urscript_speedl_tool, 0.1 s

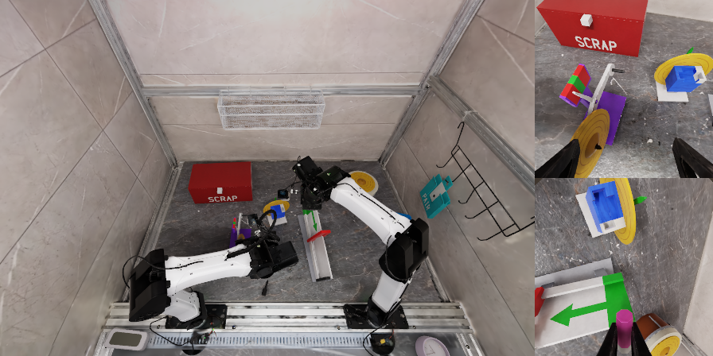R 148 700 472, -4 92 38, 4 -38 92, 13. L -47 728 332, -20 62 76, 97 0 26, 87. Camera 901, 0 77 64, 100 0 0

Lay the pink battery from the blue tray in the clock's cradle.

speedl(in_tool([0.078, -0.002, 0.026, -0.03, -0.01, -0.19]), a=5) # right
rq_move(255) # right
speedl(in_tool([0.000, 0.000, 0.000, 0.00, 0.00, 0.00]), a=5) # left
rq_move(19) # left
